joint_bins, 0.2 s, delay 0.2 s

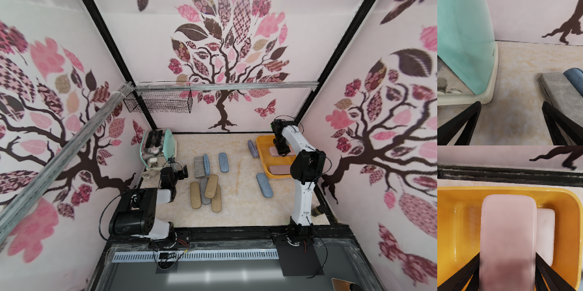R joints 1 132 125 -81 24 88, 453 -369 122, 3 -40 -91, -100 -4 -2, 69. L joints 3 89 20 44 2 -2, 375 317 71, 90 1 -43, 3 -100 4, 94. Camera -57 60 801, 64 -1 -77, -2 -100 -1

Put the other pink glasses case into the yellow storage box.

128 128 129 127 128 129 75 128 128 128 128 128 128 254
